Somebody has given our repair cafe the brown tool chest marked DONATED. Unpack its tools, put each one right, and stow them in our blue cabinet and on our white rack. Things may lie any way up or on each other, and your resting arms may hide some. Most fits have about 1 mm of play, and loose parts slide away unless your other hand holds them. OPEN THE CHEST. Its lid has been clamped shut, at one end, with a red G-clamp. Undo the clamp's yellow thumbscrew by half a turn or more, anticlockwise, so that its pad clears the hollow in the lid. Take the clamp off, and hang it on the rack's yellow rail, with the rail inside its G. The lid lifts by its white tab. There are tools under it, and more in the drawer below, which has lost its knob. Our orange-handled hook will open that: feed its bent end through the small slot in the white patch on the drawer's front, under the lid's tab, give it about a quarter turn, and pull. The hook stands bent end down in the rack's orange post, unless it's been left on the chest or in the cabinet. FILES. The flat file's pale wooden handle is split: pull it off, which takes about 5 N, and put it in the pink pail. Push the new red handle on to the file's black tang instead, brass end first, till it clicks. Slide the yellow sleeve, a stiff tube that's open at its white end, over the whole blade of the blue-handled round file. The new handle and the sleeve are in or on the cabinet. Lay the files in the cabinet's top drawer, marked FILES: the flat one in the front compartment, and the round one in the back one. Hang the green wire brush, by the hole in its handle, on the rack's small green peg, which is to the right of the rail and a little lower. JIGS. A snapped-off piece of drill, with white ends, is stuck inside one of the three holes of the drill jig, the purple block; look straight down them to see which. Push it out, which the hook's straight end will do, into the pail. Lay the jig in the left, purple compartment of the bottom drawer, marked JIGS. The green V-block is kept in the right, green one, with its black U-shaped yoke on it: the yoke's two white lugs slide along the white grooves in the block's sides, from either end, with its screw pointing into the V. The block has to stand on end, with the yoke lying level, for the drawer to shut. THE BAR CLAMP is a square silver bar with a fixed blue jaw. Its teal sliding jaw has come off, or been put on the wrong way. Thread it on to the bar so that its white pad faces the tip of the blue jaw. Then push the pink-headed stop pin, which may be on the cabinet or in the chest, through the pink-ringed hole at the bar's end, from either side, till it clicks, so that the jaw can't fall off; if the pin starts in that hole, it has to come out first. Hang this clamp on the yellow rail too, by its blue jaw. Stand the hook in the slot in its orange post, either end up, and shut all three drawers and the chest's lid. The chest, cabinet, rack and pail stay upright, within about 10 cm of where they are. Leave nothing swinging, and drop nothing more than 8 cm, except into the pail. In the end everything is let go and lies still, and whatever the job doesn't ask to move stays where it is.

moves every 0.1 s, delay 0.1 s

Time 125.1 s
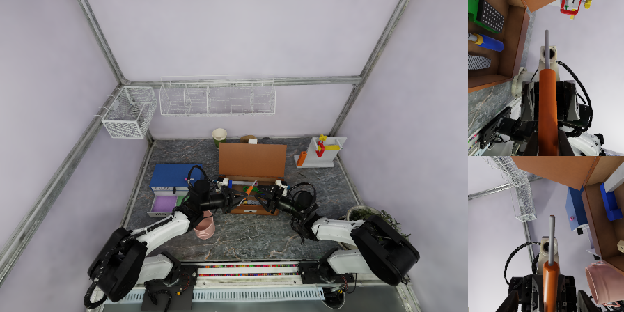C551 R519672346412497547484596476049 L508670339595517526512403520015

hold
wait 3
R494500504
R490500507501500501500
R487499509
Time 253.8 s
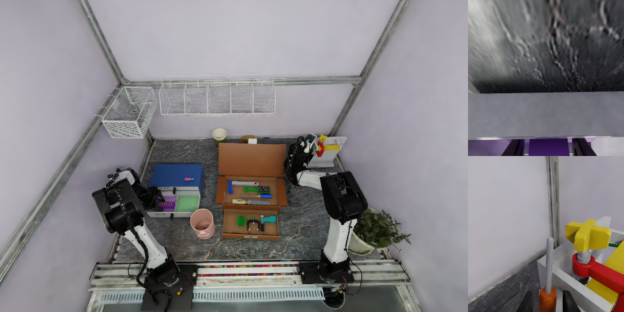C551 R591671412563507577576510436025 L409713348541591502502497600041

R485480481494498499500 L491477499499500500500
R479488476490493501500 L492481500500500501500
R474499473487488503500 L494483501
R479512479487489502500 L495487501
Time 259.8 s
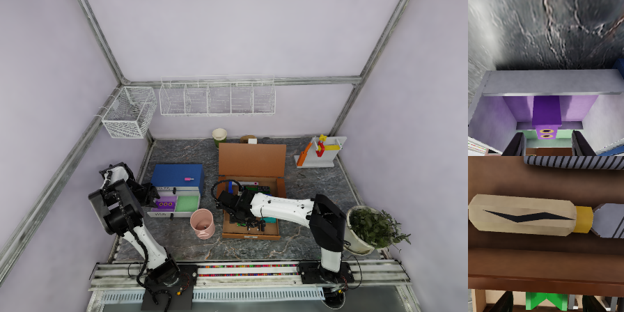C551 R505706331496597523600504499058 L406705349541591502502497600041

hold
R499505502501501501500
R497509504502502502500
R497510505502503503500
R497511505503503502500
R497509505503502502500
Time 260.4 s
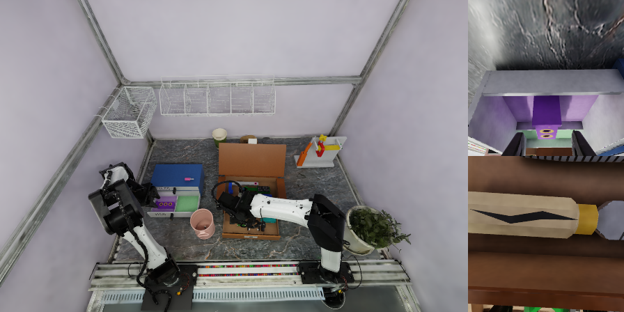C551 R505708331496597523600505498058 L406705349541591502502497600041

R498509506503502502500
R500509505502502501500
R501509505
R502508505
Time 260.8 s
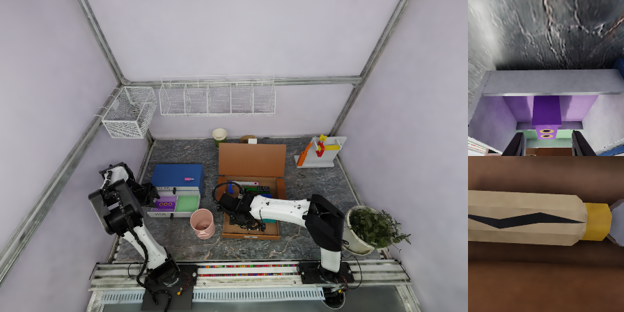C551 R505711331495597524600506497058 L406705349541591502502497600041

R501505504
R500502504
R499500504
R500501504
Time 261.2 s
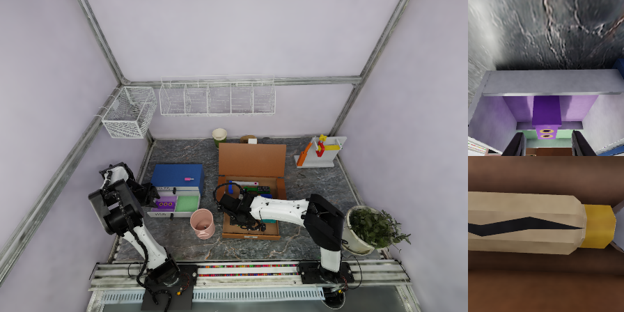C551 R505713331495597524600506496058 L406705349541591502502497600041

R500501503
R501501503
R501501502
R502500502
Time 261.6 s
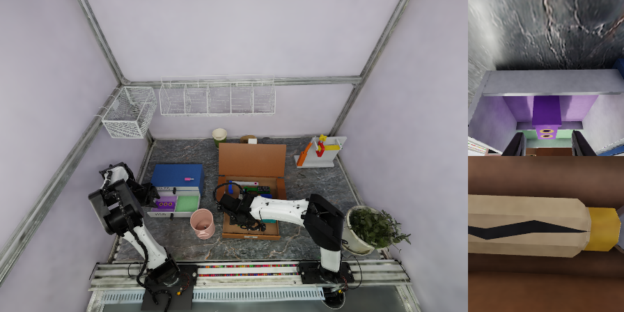C551 R505713332494597524600507496058 L406705349541591502502497600041

R501500502
hold
hold
hold
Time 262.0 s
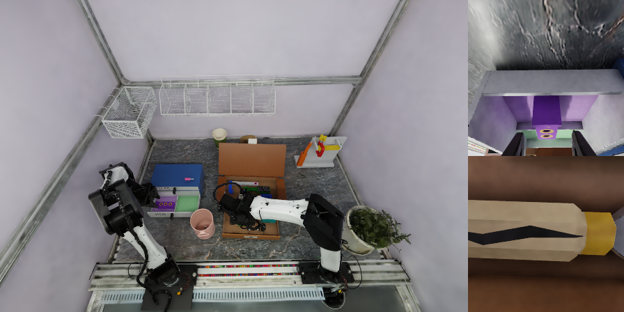C551 R505713332494597525600507496058 L406705349541591502502497600041

R500500500500500499460
R500500500500500499460
R500499500500500499461
R500499500500500499461
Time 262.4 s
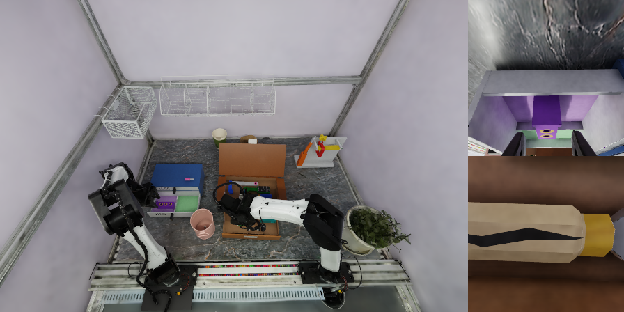C551 R505713332494597525600507496040 L406705349540591502502497600041

R500499500500500500461
hold
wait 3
R503491498499500498490 L507491495502508500484
R506482496499500497490 L515481491503516499484
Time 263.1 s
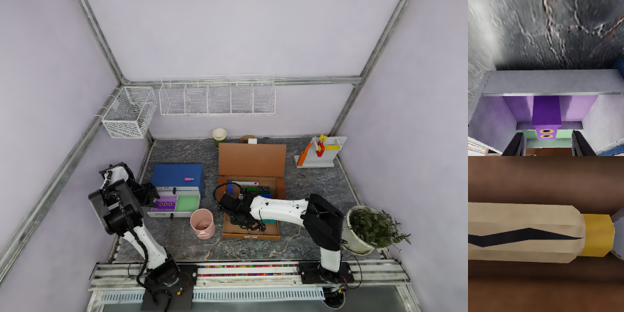C551 R505713332495597525600507496040 L406705349540591502502497600037

R507473496499500499490 L522473489505524500491
R506467498500501502490 L527470487505528500500
R512464497501502506490 L529473489505529500500
R517459495502502510490 L527476489505529500500
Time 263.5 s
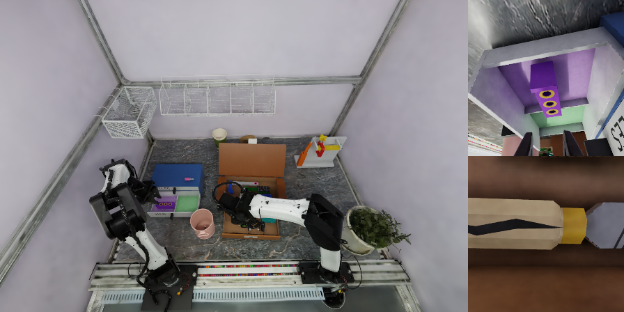C551 R507710331499597523600502495040 L410697348539592502522489597025

R527459492503503512490 L525480489505528500500
R536466488501503512490 L524482489505528500500
R526478489500502509490 L518488491503521499500
R526484488499503510490 L517489492502520499500
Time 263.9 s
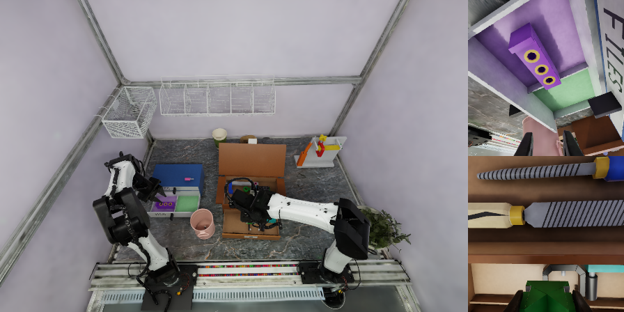C551 R515700330493596527599509493040 L417691347537593499544483588025

R527488487499503510490 L517490493503521500500
R524490487499502510490 L515491493502518500500
R525486489500503511490 L517490493503519500500
R526487488501503512490 L517490493503520500500
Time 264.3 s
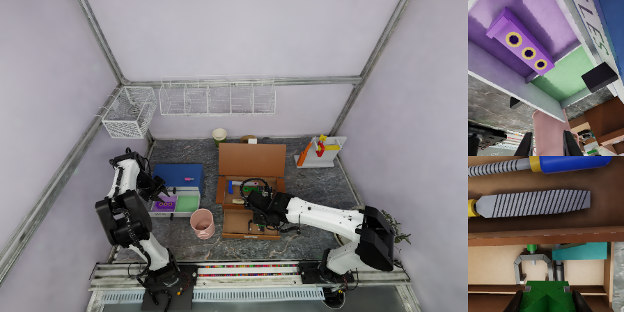C551 R527697327490596527598514488040 L422688345536593496562480576025

R524492488500503510490 L515492494503518500500
R525492488501503511490 L517491494504520500500
R526492488501504511490 L518491494505522500500
R529495486500505511490 L521491494506526500500
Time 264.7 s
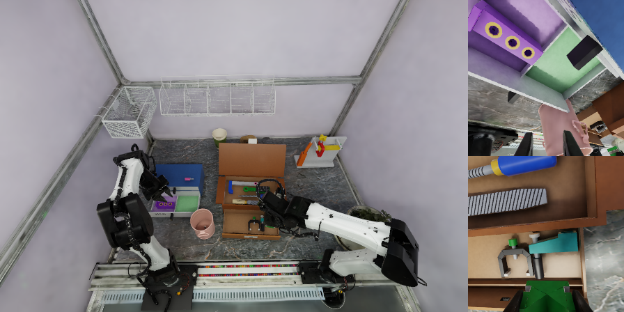C551 R537696324485595529597520483040 L426685344534594494574477563025

R527494487501505510490 L522491494506527500500
R522495488500504509490 L520492493507528500500
R520497488500504508490 L520493493507528500500
R517498489500503507490 L520494493507528500500
